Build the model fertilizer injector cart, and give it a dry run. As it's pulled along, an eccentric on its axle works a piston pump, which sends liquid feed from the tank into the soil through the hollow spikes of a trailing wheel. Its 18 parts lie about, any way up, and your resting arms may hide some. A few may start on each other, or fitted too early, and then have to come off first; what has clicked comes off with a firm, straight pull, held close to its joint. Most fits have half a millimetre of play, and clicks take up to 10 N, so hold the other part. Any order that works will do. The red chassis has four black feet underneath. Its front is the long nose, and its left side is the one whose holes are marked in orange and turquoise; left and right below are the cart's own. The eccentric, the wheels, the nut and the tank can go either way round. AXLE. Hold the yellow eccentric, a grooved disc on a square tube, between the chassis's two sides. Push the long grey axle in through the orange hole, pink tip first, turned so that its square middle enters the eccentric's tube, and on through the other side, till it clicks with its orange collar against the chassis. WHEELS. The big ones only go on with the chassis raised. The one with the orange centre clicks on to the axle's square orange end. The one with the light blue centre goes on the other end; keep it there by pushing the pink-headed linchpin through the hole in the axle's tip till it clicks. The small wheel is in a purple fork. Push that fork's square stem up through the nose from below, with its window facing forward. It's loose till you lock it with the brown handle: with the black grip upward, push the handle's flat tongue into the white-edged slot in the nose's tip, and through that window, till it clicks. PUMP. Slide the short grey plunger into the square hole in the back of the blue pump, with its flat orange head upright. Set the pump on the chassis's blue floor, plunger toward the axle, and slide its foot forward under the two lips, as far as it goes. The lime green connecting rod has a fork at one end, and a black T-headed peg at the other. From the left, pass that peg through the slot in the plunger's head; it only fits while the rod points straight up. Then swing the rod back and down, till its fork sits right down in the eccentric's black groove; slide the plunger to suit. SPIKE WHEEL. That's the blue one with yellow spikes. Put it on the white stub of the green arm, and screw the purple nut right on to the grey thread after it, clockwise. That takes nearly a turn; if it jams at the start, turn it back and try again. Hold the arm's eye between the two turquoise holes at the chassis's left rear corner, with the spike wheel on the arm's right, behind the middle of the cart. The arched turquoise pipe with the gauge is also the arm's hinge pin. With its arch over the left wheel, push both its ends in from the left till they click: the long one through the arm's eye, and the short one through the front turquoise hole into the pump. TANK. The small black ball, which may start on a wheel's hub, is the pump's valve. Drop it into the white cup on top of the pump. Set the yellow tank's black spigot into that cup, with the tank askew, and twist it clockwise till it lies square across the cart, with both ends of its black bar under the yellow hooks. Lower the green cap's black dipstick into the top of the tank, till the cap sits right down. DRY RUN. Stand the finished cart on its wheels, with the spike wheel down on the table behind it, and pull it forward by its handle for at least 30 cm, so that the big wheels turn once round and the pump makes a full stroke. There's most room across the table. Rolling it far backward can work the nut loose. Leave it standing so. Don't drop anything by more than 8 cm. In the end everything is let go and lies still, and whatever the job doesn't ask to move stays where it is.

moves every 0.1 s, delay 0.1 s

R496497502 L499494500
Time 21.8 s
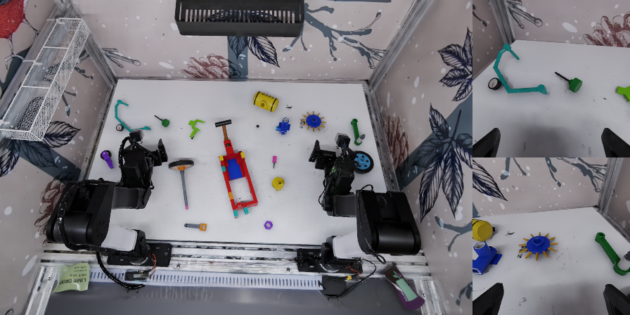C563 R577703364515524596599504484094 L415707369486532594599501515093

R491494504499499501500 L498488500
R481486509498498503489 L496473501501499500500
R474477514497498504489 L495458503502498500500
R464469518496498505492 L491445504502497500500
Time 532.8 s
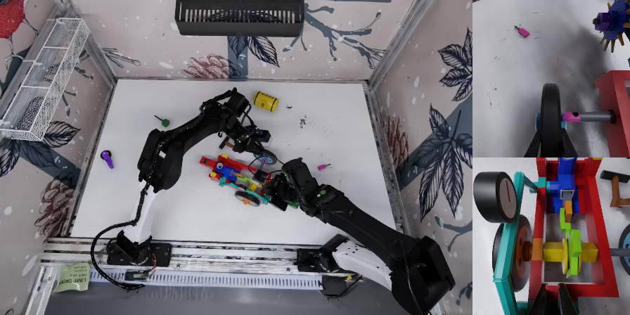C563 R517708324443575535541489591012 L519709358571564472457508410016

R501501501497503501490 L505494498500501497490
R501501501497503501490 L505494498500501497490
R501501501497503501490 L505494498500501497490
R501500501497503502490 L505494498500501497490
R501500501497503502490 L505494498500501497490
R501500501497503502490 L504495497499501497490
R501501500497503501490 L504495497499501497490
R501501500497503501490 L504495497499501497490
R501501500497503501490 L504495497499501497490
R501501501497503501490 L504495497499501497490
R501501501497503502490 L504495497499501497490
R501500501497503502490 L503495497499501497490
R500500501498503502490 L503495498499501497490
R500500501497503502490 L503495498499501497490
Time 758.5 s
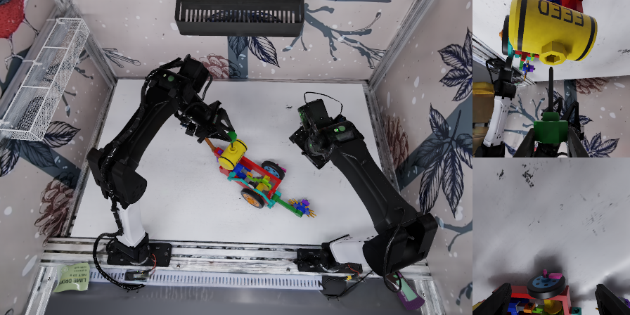C563 R551683349507591541567526431079 L492667350569570482525500597029

R507495504
R504494504502499502500
R501493503503499502500
R500493503503499502500
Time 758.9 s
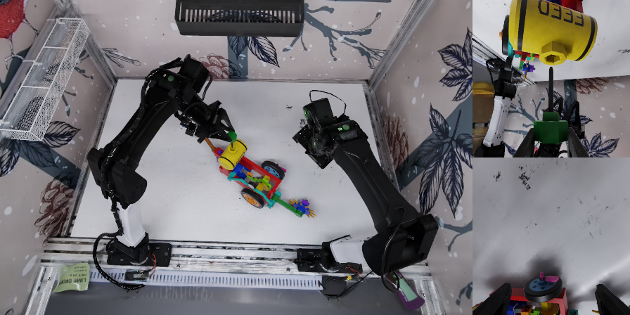C563 R553683349506591540567526431079 L492667350569570482525500597029

R500493503503499501500
R500493503503500501500
R500493503503500501500
R500493503503500502500
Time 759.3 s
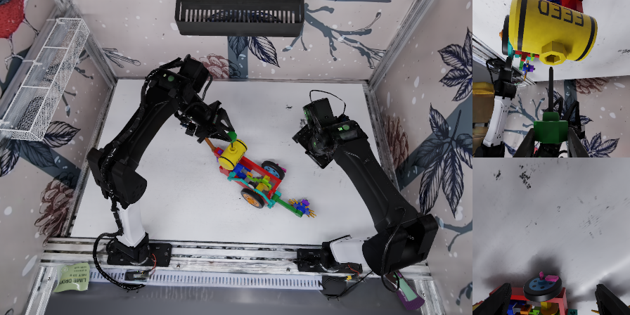C563 R553683349506591541568526431079 L492667350569570482525500597029

R500493503503500502500
R500494503503500501500
R499496502
R499497502
R499498501
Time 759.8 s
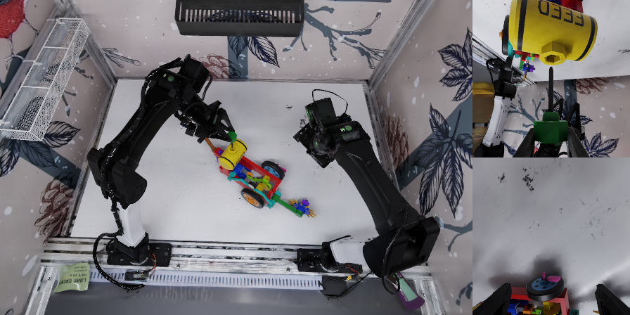C563 R553682350505590542567528432079 L492667350569570482525500597029

hold
hold
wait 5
L501505501
L501509501501500500490
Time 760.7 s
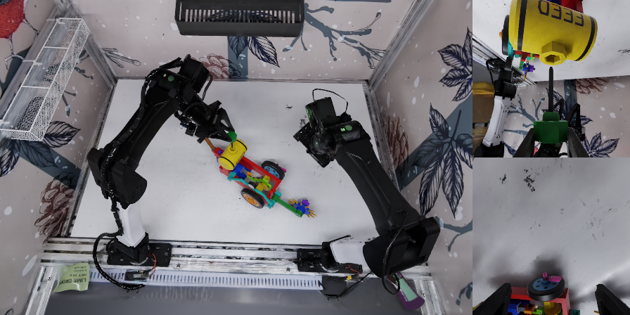C563 R553681350505590543567529432079 L492667350569570482525501597029

L502516501
L502517502
L502513502504500499490
L501506501505500499490
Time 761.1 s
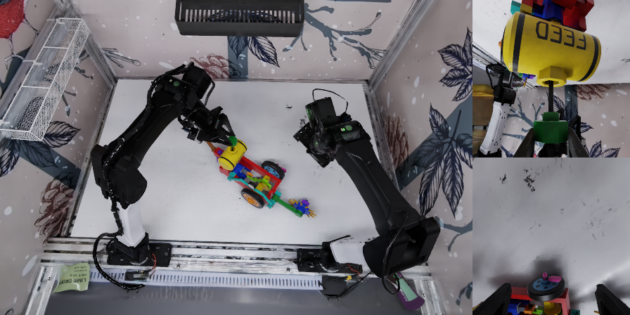C563 R553681350505590543567529432079 L493677351568571479525504597029

L501501500505500499490
L501493499505500498490
L500495498504500499490
L500496498504500499490
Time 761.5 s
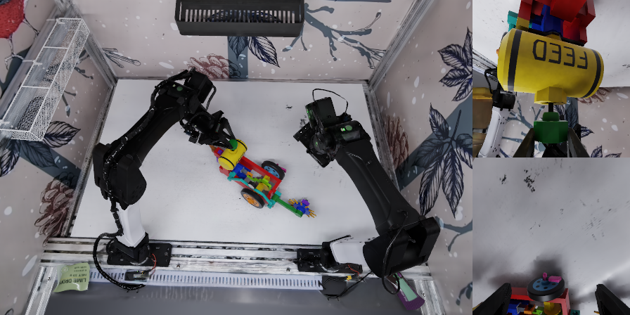C563 R553681350505590543567528432079 L493680351568571479526503597029

L500498499504500499490
L500499499504500499490
L500500499504499499490
L500497499503499499490
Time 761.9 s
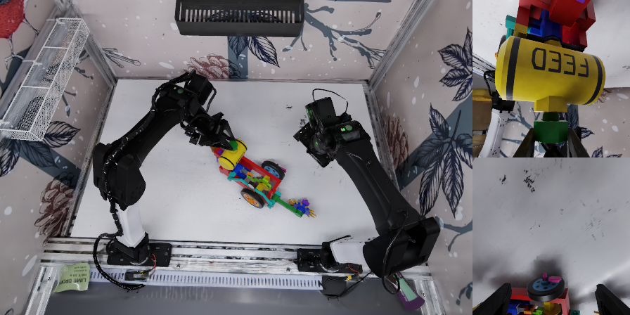C563 R553681350505590543567528432079 L493682351568571480526503597029

L500493498503499499490
L500491499
L500491498
L500490498
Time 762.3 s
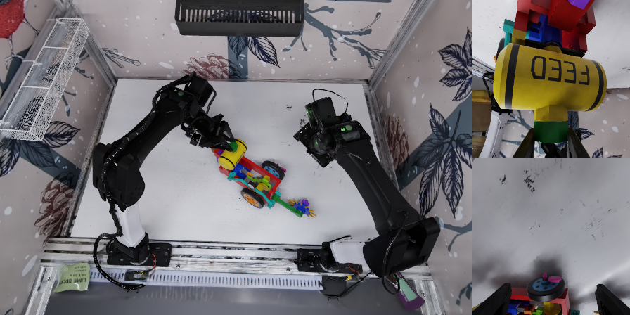C563 R553681350505590543567528432079 L493683351568571480526502597029

L499490498
L499490499
L500491499
L500494499
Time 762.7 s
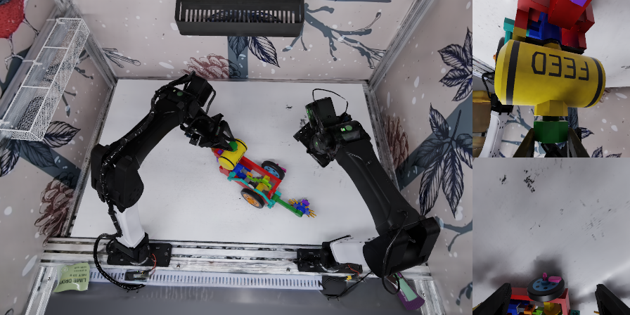C563 R553681350505590543567528432079 L493682350569571482525500597029

L500497500
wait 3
L501501500
L501502501
L501503501
L501504501
L501506501
L501508500
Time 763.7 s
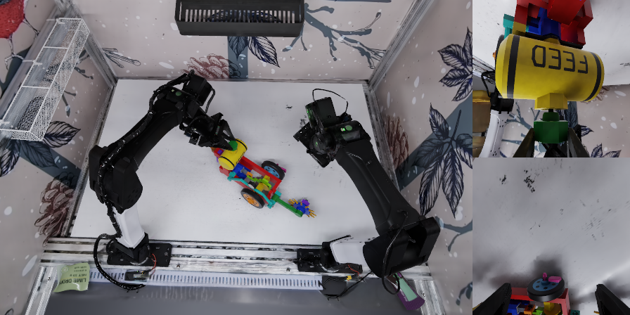C563 R553681350505590543567528432079 L493681350569570483525500597029

L501509500
L501509500
L501506501
L501504500
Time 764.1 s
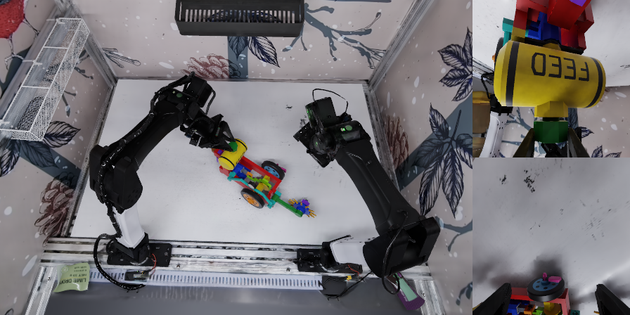C563 R553681350505590543567528432079 L493683350569570482525500597029

L501503500
L500503500
L500503500
L500503500
hold
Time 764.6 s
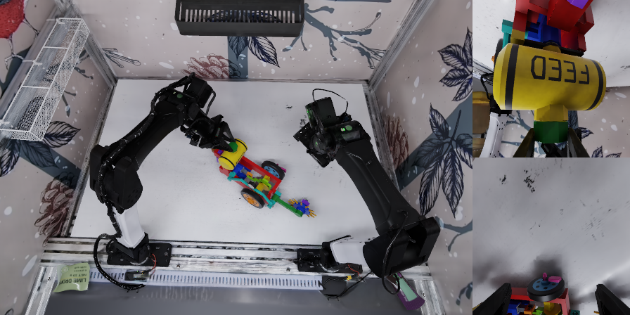C563 R553681350505590543567528432079 L493684350569570482525500597029

hold
hold
L500501500500501500522
L500501500500501500522
L500501500500501500520
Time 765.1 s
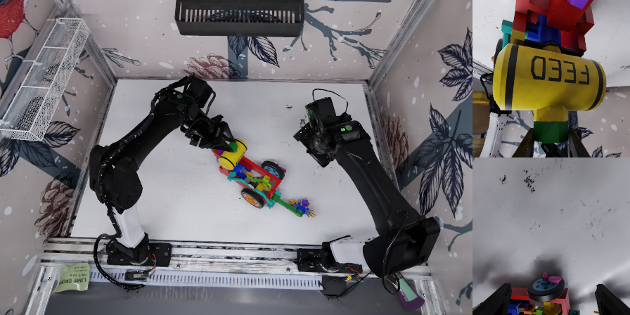C563 R553681350505590543567528432079 L493684350569570483525500597049

hold
hold
hold
R498503496499499502500 L499500500
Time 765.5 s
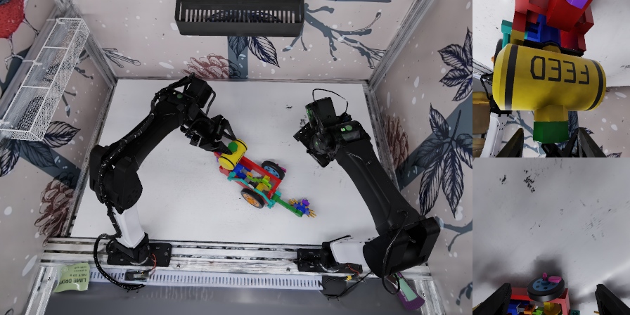C563 R553681350505590543567528432079 L493684350569570483525499597049

R496505491498499503500 L498498501
R491510481497498507485 L497497501
R486516472494496511485 L496496502
R481523463492495514475 L496495502
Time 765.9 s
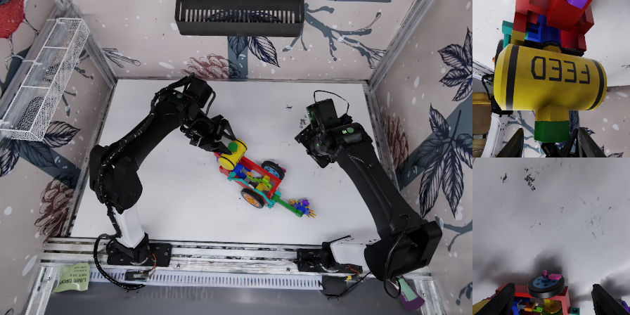C563 R552682346502590543567531432065 L493683350569571482526499596049

R476524461491494516483 L496494503
R476523464492494515491 L496494503
R475522464492494516480 L494493504
R475522464492494517480 L493493504
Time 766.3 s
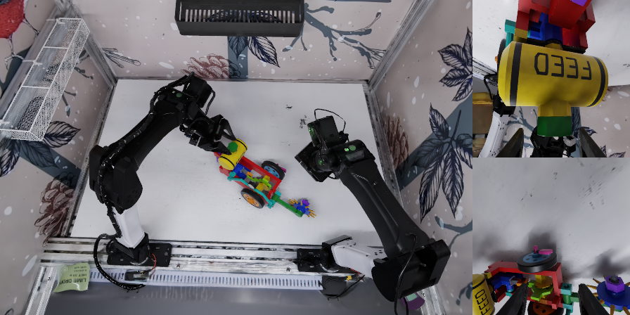C563 R547688335488592537566535433038 L492682349568571482527499596049

R474523462492494518490 L492491505
R473523461491494519482 L491489505
R472522460491494519482 L490489505
R474520464492494517491 L490491504
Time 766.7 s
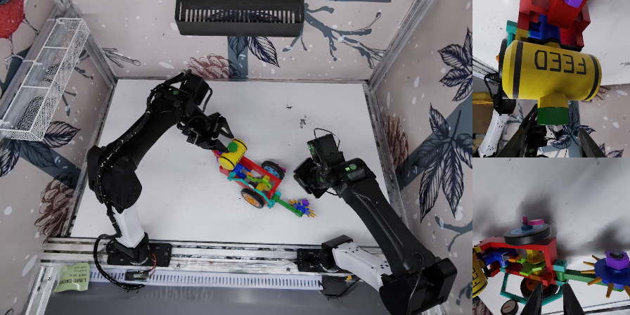C563 R541694323472591530563541434012 L490680351568571483527498596050

R475519465492494517488 L489491503499500500500
R477517468492495516488 L489491503
R481514475493496513500 L491493503500500500500
R486509484495497509500 L491494503501502501500
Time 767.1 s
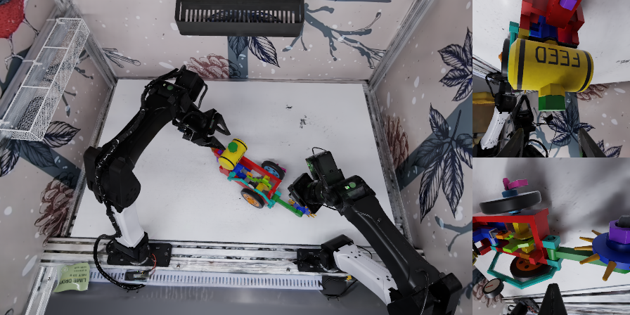C563 R536699314459588524560546435000 L487676351568571484527496596050

R490505493496498506500 L491494502503503502500
R493505495497498504500 L491493503507506504500
R495506495497498503500 L490496503510507506500
R496506495497498502500 L490498503513510508500
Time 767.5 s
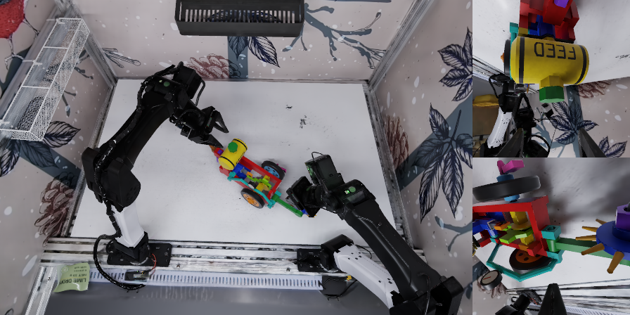C563 R534698313456587523559548435000 L486674351567573484532490594050

R496506495497498502500 L491500503514511509500
R497505496 L491499503517513510500
R498504498 L492499503518514511500
R499503499 L493499502519516512500
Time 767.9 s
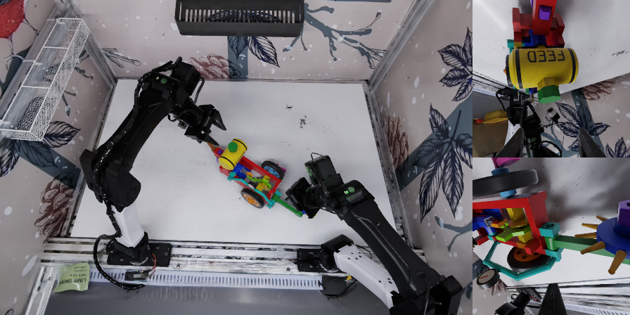C563 R533700312454586521559547434000 L484673352560579489544479587050

L492496502519516512500
L491496503518515511496
L491496504517514510500
L492496504515512509500
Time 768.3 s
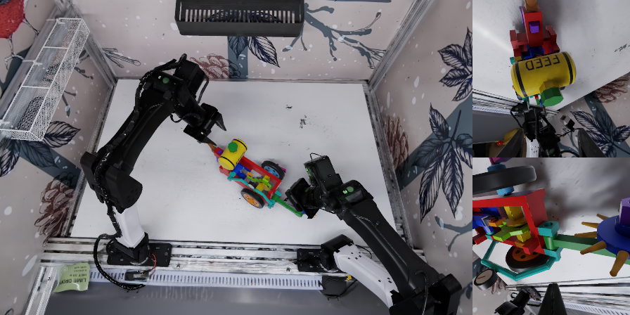C563 R533700312453586520559547434000 L483672352552585494559470575047

L493494504514510508500
L493493503514510508500
L492492503515511509500
L491491504517513510500
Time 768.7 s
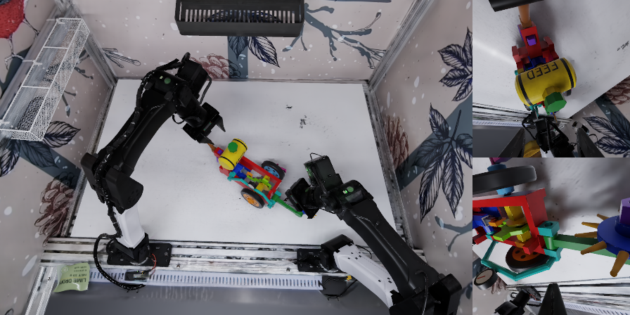C563 R533700312453586520559547434000 L482672352545589498569467564047

L491490505519515510500
L492490504515511508500
L493489504512507505500
L494489503508503502500
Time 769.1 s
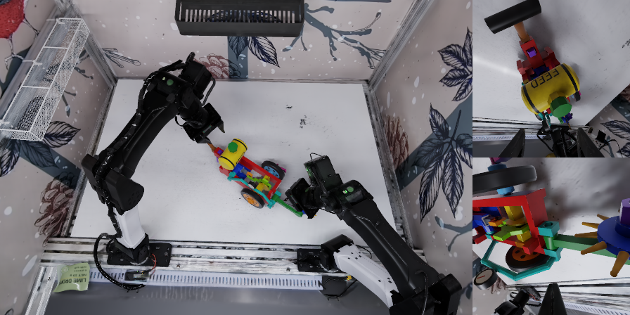C563 R533700312453586520559547435000 L480673353539592503578466552047

L495489503507502501500
L496488502506501500500
L497489502505500500500
L498490502504500500500
